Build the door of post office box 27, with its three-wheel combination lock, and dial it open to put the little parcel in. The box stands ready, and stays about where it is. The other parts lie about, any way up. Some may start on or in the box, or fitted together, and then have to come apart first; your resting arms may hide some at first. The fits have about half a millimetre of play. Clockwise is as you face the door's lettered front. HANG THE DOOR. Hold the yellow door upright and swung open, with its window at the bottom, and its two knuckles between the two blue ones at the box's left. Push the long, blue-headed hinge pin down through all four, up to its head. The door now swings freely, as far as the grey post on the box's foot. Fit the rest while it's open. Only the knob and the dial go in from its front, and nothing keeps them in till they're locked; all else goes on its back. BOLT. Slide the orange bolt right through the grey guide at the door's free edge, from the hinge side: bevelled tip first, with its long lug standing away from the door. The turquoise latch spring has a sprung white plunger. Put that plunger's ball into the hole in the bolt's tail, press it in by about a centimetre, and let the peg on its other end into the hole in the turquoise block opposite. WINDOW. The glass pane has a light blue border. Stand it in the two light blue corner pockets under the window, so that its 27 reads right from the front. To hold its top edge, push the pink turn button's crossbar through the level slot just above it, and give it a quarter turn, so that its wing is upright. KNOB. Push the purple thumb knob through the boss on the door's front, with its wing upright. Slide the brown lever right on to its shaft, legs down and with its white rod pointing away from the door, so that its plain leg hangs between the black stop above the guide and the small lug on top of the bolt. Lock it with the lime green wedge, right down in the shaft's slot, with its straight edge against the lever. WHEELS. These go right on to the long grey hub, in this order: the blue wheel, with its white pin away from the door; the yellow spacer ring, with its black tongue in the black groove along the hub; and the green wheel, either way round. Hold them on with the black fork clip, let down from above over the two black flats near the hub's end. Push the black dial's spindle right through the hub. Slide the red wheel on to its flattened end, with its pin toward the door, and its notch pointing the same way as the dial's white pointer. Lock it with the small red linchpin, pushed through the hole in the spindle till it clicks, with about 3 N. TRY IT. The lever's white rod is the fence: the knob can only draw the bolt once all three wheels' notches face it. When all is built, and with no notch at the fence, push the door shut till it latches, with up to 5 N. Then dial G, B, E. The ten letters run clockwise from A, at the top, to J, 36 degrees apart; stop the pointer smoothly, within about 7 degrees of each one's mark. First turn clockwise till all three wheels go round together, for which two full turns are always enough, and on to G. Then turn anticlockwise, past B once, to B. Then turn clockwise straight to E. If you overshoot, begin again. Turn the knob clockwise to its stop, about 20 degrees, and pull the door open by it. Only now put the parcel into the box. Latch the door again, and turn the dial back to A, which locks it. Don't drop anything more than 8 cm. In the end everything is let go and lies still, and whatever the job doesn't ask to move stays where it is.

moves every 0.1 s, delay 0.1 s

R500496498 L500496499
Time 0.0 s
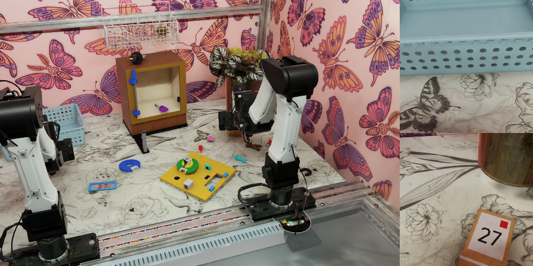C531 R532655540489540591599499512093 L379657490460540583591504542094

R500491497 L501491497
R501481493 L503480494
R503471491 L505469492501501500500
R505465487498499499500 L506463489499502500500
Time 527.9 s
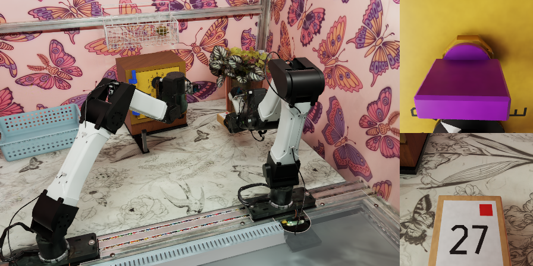C531 R527655534459545579589500545047 L463625550459500591492600496022

L500500501487500528490
L500500500490500520490
L500500500494500512490
L500500500496500507490
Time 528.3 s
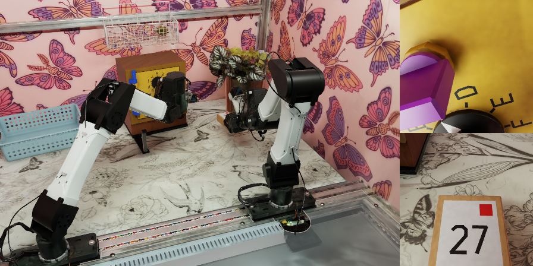C531 R527655534459545579589500545047 L463625550459500591465592484022

L499501500498500504523
L500500500499500503523
L500500500499500502520
hold
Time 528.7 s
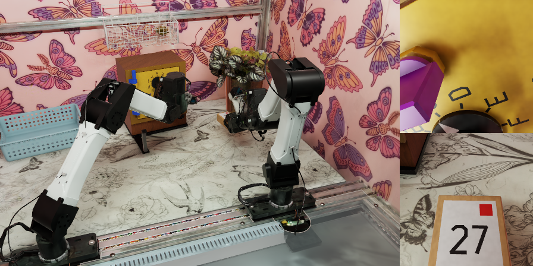C531 R527655534459545579589500545047 L463625550459501591460590481043

hold
hold
L500498500505500491500
L500498500508500484500
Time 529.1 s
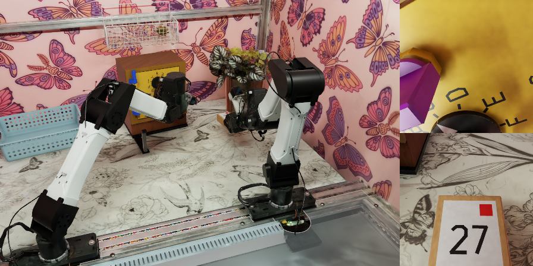C531 R527655534459545579589500545047 L463625550459501591460590481043

L500498500515501469500
L500498500520501458500
L500498500526501446500
L500498500530501437500
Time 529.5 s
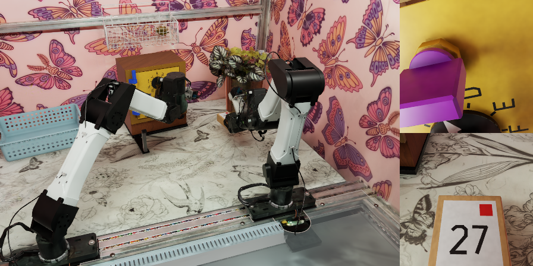C531 R527655534459545579589500545047 L463625550459501591484598492043

L500498500533501431500
L500498500534501428500
L500498500535501427500
L500498500535501426500
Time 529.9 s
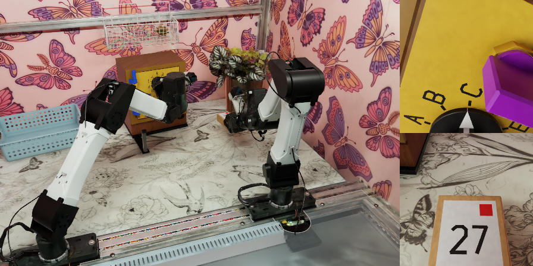C531 R527655534459545579589500545047 L463626550459501591544588519043

L500498500536501425500
L500498500536501425500
L500498500536501425500
L500498500536501425500
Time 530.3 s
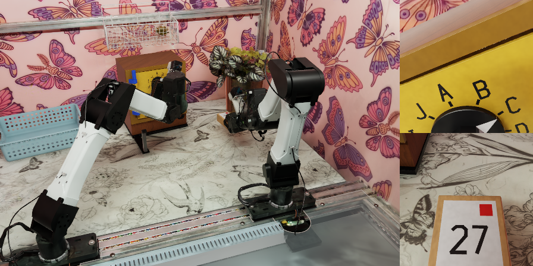C531 R527655534459545579589500545047 L463626550459500591587531539043

L500498500535501426500
L500499500535501426500
L500499500533501432500
L500499500530501437500
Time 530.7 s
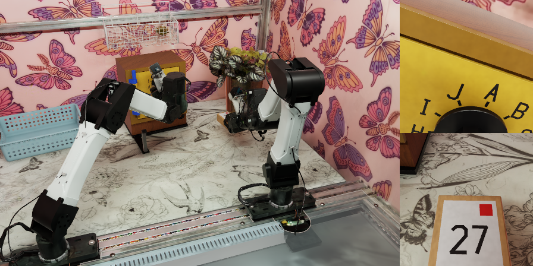C531 R527655534459545579589500545047 L463626551458500591582457538043

L500499500524501449500
L500500500519501460500
L500500500513500472500
L500500501509500480500
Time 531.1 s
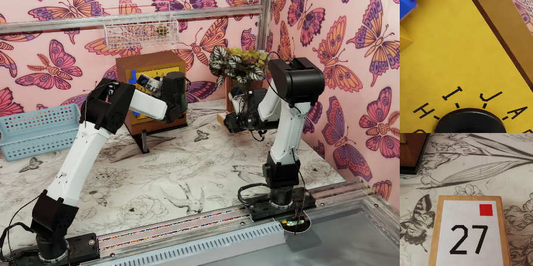C531 R527655534459545579589500545047 L464625551458500591551417523043

L500500500506500488500
L500500500503500493500
L500500500502500496460
L500500500501500498460
